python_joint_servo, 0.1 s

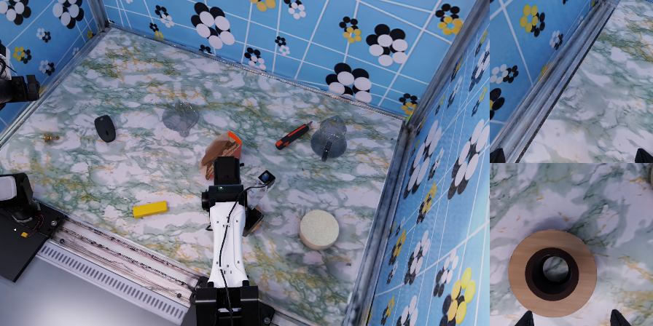R joints 27 56 38 -54 14 45, 195 -256 97, 36 -9 -93, -36 -93 -4, 51. L joints 30 53 42 -28 0 0, 260 453 190, 66 38 -65, 50 -87 -1, 93. Camera -190 -422 1011, 49 21 -85, 40 -92 0
right.servo_j([0.470, 0.983, 0.657, -0.944, 0.249, 0.788])
right.gripper.move(0.051)
left.servo_j([0.530, 0.931, 0.725, -0.493, 0.007, 0.005])
left.gripper.move(0.093)

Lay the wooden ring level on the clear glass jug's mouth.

right.servo_j([0.486, 1.004, 0.627, -0.947, 0.293, 0.851])
right.gripper.move(0.050)
